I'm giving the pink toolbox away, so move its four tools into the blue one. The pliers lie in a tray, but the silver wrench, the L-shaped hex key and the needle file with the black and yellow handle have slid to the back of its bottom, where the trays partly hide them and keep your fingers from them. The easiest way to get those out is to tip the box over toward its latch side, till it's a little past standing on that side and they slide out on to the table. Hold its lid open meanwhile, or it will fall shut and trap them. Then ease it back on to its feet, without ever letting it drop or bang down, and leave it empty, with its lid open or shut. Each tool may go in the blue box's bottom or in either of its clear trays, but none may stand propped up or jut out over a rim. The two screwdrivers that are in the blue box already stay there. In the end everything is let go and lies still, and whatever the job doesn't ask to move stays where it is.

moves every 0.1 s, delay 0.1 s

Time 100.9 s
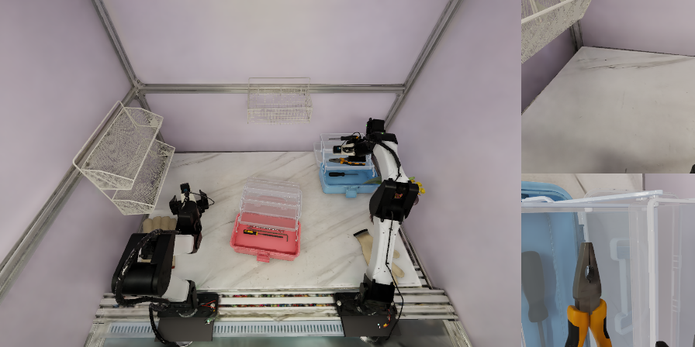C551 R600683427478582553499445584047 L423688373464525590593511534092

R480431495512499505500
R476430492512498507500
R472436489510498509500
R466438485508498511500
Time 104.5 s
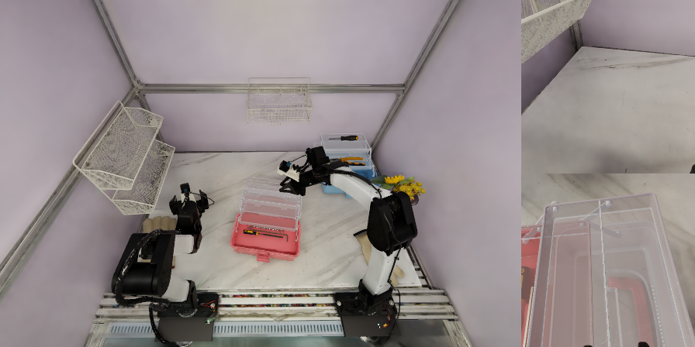C551 R520681376424563511519505598027 L423688373464525590593511534092

R490469497507497509500
R491469498507497508500
R492468500508497508500
R494466501508498508500
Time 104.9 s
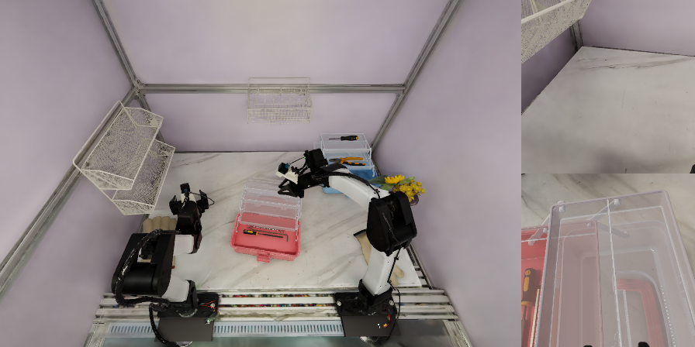C551 R518683374423563510518507598027 L423688373464525590593511534092

R495467502508498508500
R495467502508498507500
R495466502509498507500
R496469502508498506500
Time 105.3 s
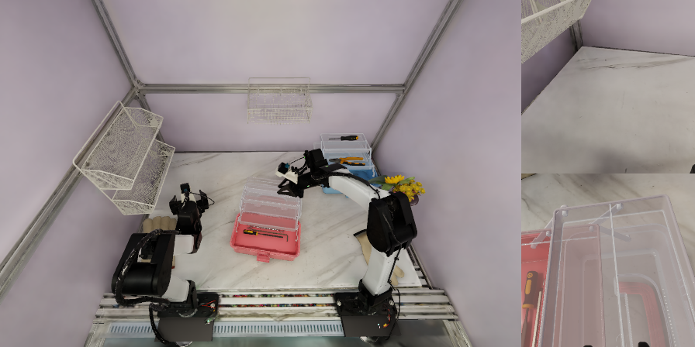C551 R518681374422561510518507598027 L423688373464525590593511534092

R497477503506499505500
R498488503503499503500
R499497504
R500500503
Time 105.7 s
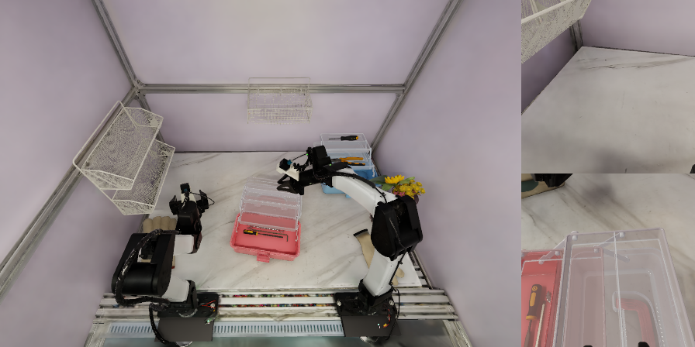C551 R517674374418556512516502599027 L423688373464525590593511534092

R501502503
R501503502
R501503502
R500504501
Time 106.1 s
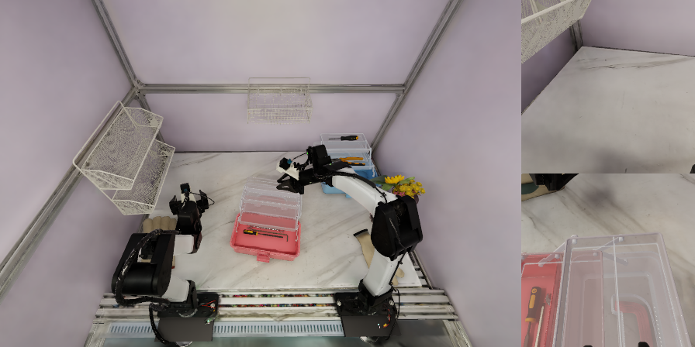C551 R516673374418556512515501599027 L423688373464525590593511534092

R500505500
R500505500
R501505500
R501505500
R498511501
R494517502
R490525503
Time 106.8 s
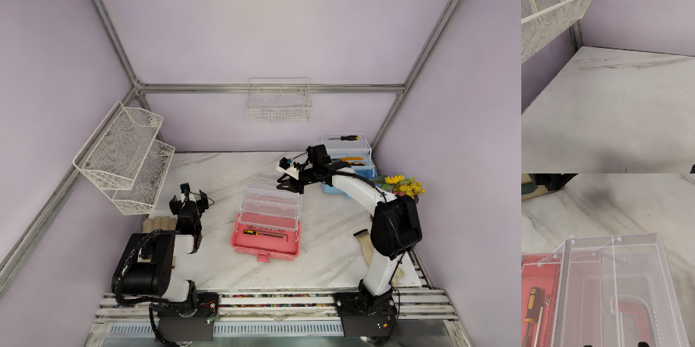C551 R516674375418556512515501599027 L423688373464525590593511534092

R486531504
R489527501
R490526502
R492523503
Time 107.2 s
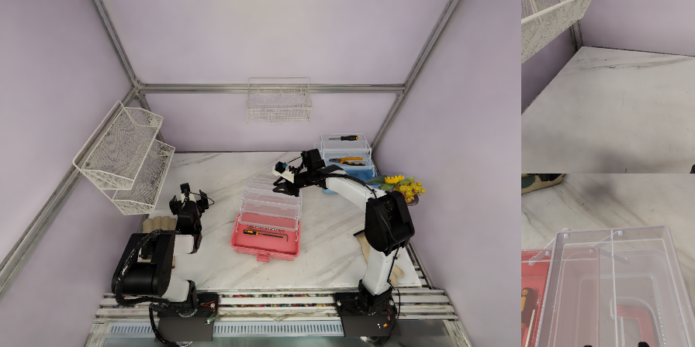C551 R513681376418556511514502599027 L423688373464525590593511534092

R493521503
R494522501
R496521500
R497519500
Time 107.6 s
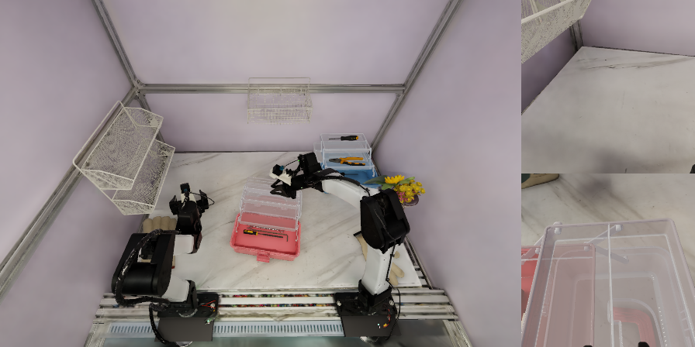C551 R511686376417555511514502599027 L423688373464525590593511534092

R498516500
R498516499
R499516498
R499517498
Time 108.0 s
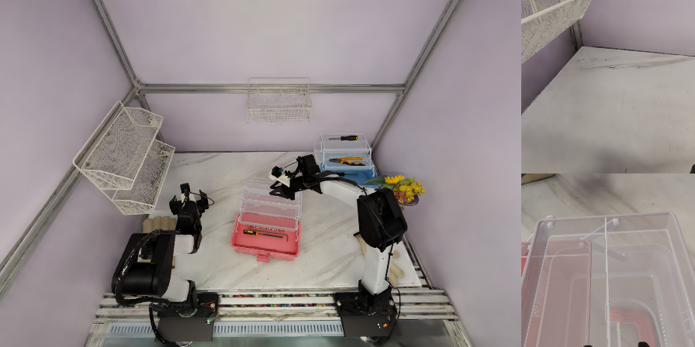C551 R510688377417555512515501599027 L423688373464525590593511534092

R499518498
R499515498
R499512497
R500512496
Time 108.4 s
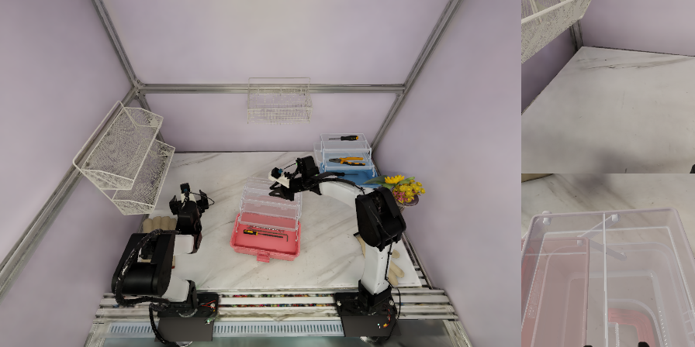C551 R510690377417554512515500599027 L423688373464525590593511534092

R501513496498501497500
R501513496498501497500
R501512496498501497500
R501512496498501497500
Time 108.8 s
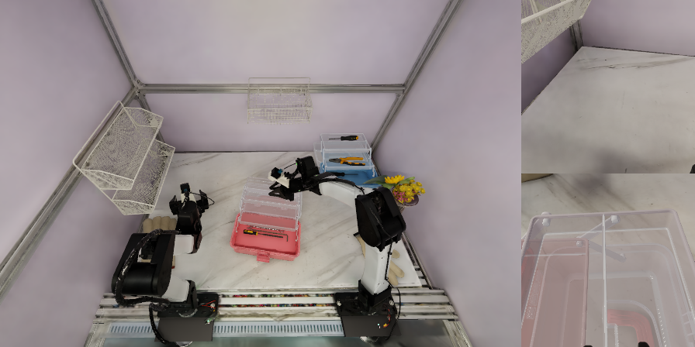C551 R509690378417554513515499599027 L423688373464525590593511534092

R502513495498500497500
R502512495497500497500
R503512495497500497500
R503513495497500497500
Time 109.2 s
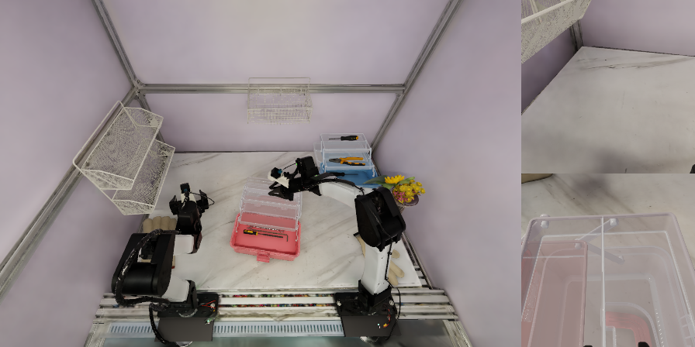C551 R509690378417554513515498599027 L423688373464525590593511534092

R503513494497500497500
R503512495496500497500
R503512494496500497473
R503512494496500497473
R503512494496500497489
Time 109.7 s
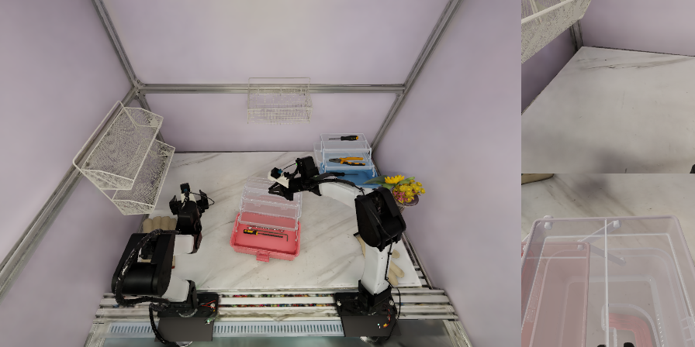C551 R509689378416553513514498599007 L423688373464525590593511534092

R500500500500500500500
hold
hold
hold
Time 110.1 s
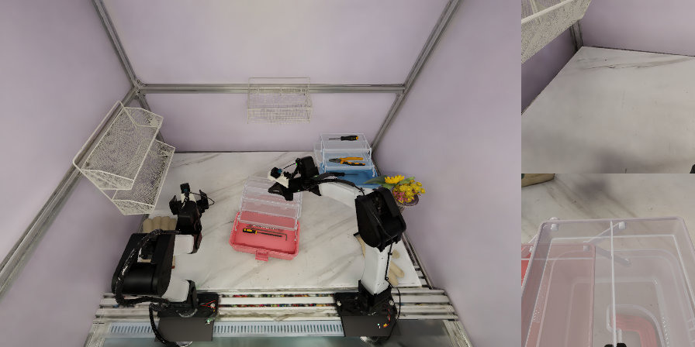C551 R508689377416553513515499599003 L423688373464525590593511534092

R500498499501500498498
R500496498502500497498
R497491500504498497498
R493486502506496497498
R490482505508494497498
R489480508509493498498
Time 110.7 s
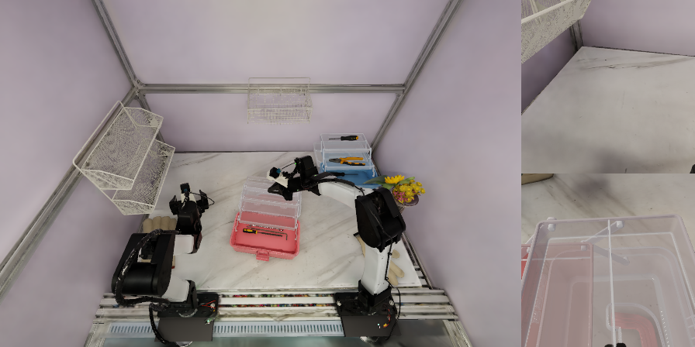C551 R508689377417555513514498599002 L423688373464525590593511534092

R487477512511492499498
R486474514513491500498
R485471516514490501498
R485468518516489502498
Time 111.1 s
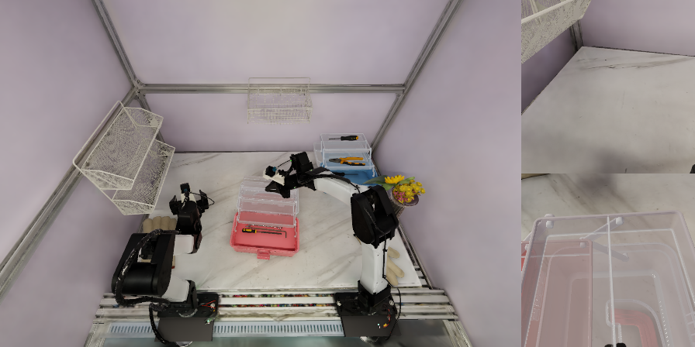C551 R505689379419557509509498600002 L423688373464525590593511534092

R486464518518489503498
R488461518519490504498
R489458517521490505498
R490456517522490506498
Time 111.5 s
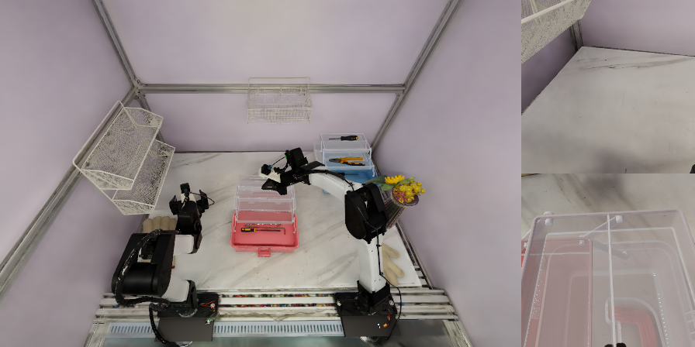C551 R501688381419559504502496600002 L423688373464525590593511534092

R491453513524491506498
R492451509526492507498
R493448503528493507498
R493442497531492507498
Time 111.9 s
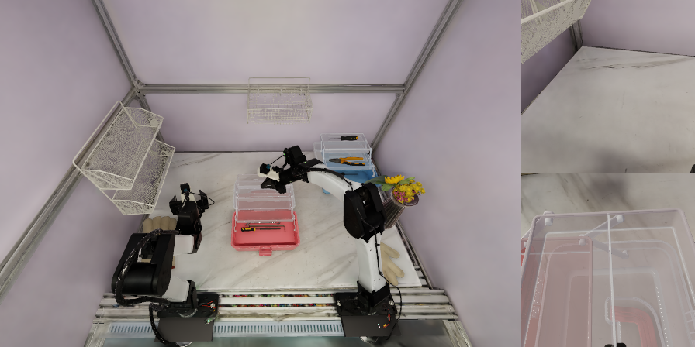C551 R500687381419559503498492600002 L423688373464525590593511534092

R494435489535492508498
R493431484537492508498
R494430480539493508498
R494430479539493509498
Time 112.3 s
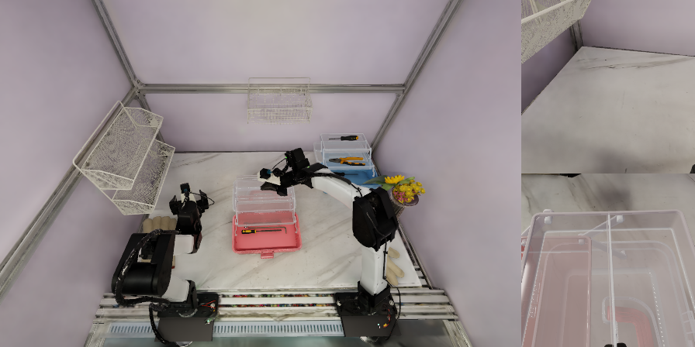C551 R500681374419558508494478598003 L423688373464525590593511534092

R496433477539494509498
R497436476539495509498
R498439475539495508498
R498442473538496508497
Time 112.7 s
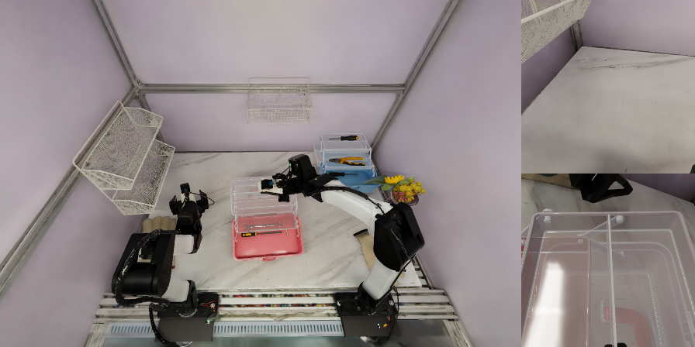C551 R500671363417553517492458590003 L423688373464525590593511534092

R499445472538497508497
R500449471538497507497
R500455469537497507497
R501460469535498506497
